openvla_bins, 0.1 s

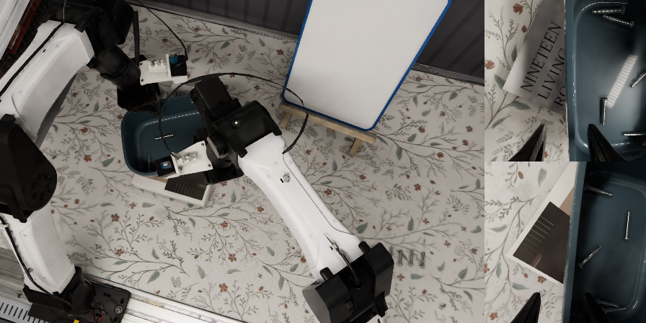R -70 5 678, -36 23 90, -30 -95 13, 42. L -191 -132 725, 33 34 88, 18 90 -41, 41. Camera 750, 0 -32 -95

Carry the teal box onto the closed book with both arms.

131 126 121 128 127 128 120 129 123 120 129 128 128 120
